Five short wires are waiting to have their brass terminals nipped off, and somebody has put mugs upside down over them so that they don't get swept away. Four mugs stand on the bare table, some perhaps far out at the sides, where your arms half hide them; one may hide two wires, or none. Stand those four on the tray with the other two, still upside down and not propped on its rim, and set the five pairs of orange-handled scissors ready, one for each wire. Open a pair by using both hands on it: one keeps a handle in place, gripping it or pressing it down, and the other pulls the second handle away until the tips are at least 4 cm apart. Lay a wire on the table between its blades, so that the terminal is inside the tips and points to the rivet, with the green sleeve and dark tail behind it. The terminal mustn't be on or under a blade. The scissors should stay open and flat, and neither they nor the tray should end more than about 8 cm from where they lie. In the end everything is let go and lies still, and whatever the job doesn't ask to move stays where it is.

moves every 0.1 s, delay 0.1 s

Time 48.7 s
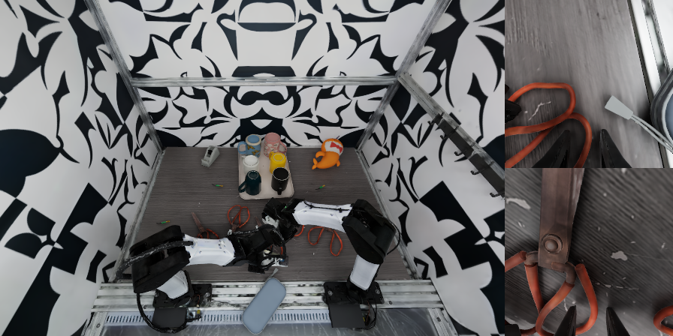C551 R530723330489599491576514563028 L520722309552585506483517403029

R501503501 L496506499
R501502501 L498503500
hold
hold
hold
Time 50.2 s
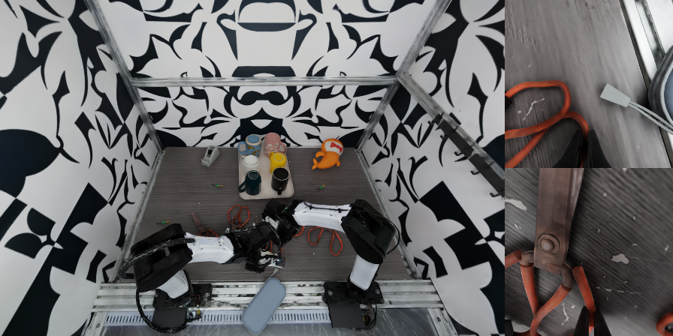C551 R530724330488599491576514563006 L517723310553585498471516406009

R502499499 L467500498501529503500
R502499498 L464500500501532503500
R502499497 L463500502501533503500
R503499496 L469500502501529503500
R504500495498499498500 L475501501501524503500
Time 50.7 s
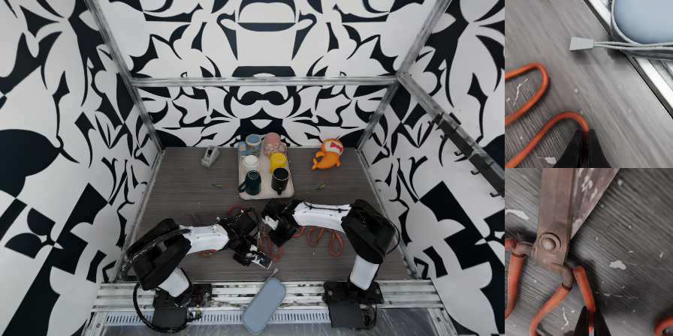C551 R529724331488599493577514563006 L506723312550584480441517421009

R504500495497499498500 L482500499501516504500
R503499496 L488500498501510503500
R502499496 L492500498500505503500
R500500497 L493500498499502503500
L493500499498500504500
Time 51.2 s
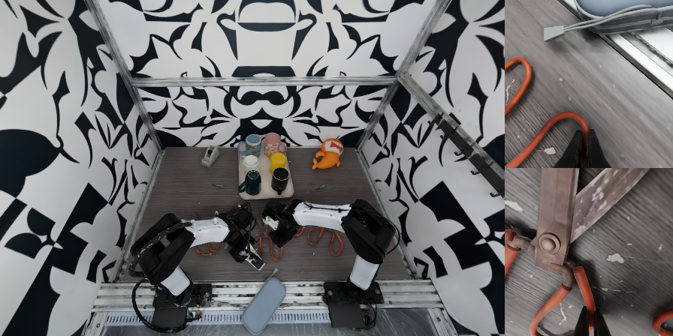C551 R530724330490599492577513563006 L504723313548584475430519431008

L493500499498499504500
L494500499498499504500
L495501499499498503500
L496501500499498503500
L496501500
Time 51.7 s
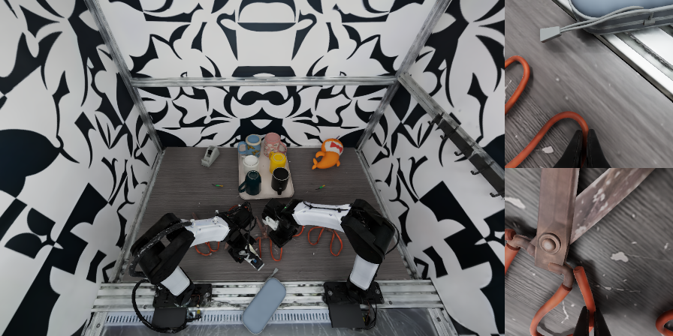C551 R530724329490599490576514563006 L503723312546585474429518432008

L496501500
L497502500
L497502500
L497501500
L498501500
L498501500
L498501500
L498501500
L498501500
L498501500
L498501500
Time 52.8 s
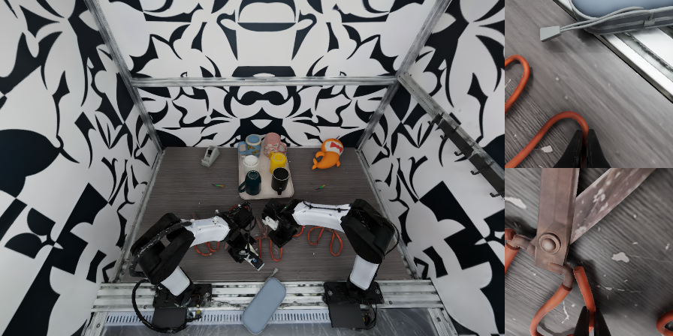C551 R530724329490599490576514563006 L503723312546585474429517431008

L498501500
L498501499
hold
R500500501501500500523 L498501499500500500522
R500500501501500501523 L498501499500500500522
R499500502501500501514 L504490498501503497513
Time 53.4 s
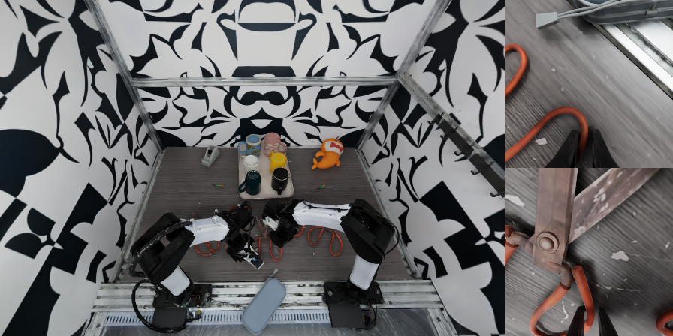C551 R530724329490599490576514563021 L501724313542587475432512428023

R500500503 L510478497502506494500
R500500503 L508461499501505494500
R500500503 L508446502500504494500
R500493502 L506453524498485492500
R500486502 L499468543494465491500
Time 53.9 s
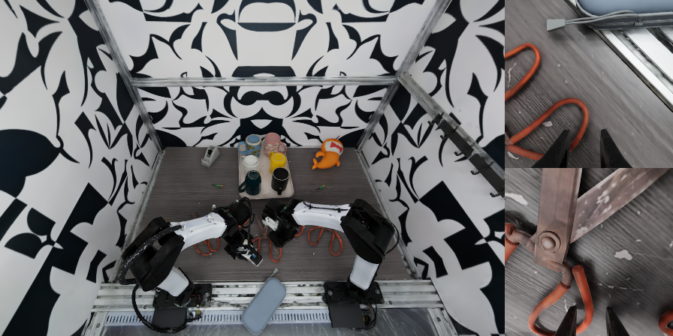C551 R530724329490599489576515563028 L499713316542588478436511424029

R500471502 L491486556491451492500
R499455502 L492491561491446490500
R476451527511511507500 L493493564493447489500
R456454550521522513500 L491493567495447490500
R442467567528532517500 L489493570497447491500
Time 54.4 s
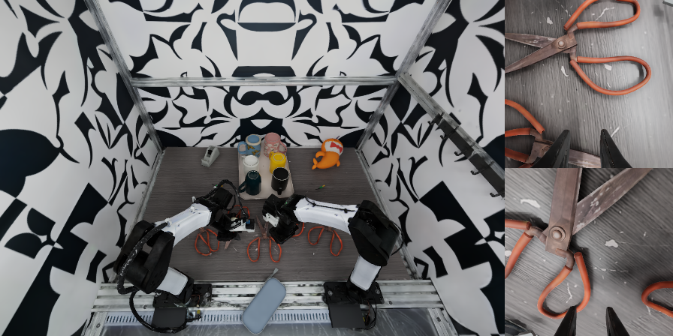C551 R528715334489599497580510559028 L488712336550587500505498400029

R436476576532538520500 L487496570497447492500
R434485572530536520500 L487496570498449492500
R437490567528533519500 L487494571499451493500
R445490554523525516500 L491490567502459494500
R450488545520520514500 L495488561505468494500
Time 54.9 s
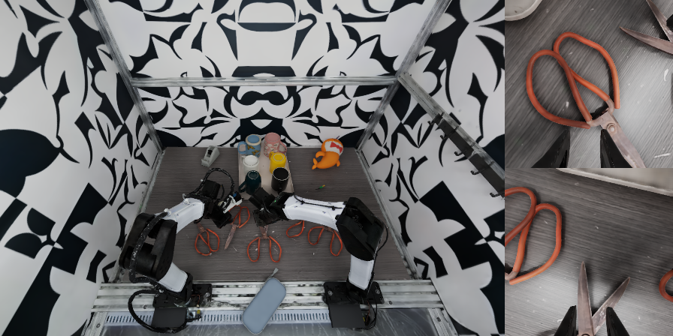C551 R510715356483592534596508528028 L477716355540589521568487428029

R460488530514512512500 L502488547507482494500
R468489519509506509500 L507488535508493495500
R478489511505503507500 L511488527509500495500
R481487509504502507500 L513487523510503495500
R483487507504501507500 L513487521510505496500
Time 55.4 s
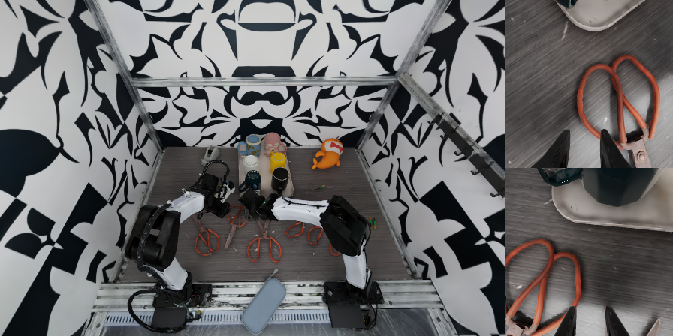C551 R504716361483589543597509521028 L474716362535590526581485443029

R484487507504501506500 L514487520510505496500
R484487506504500506500 L514487520510506496500
R484488506503500506500 L514488519510506496500
R485489505503500506500 L513489517510506496500
R490493504502500504500 L511491513508505496500
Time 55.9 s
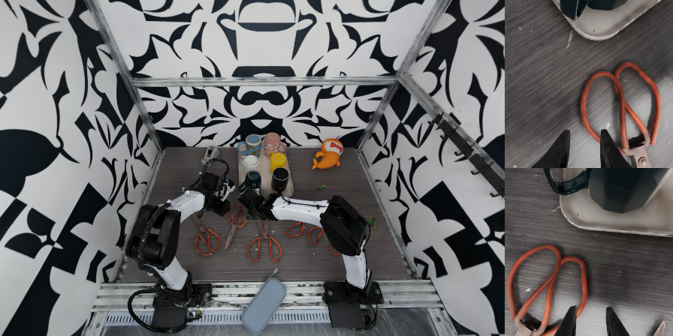C551 R501714362480587545597511521028 L474715365535589529581487443029

R495497502 L509493508506504497500
R498500500 L506496505503503498500
L504498502
L503499500
L501500498
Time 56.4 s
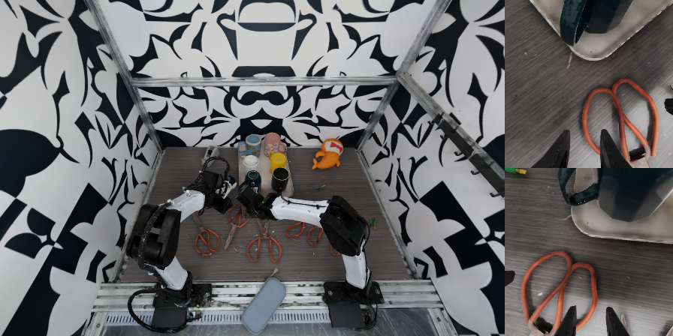C551 R499712363478586546597514521028 L476713368539586533579488439029

L500501498
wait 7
R500506500 L500506499
R500511500 L500511499
R500521500 L500521500
R500528500 L500529500
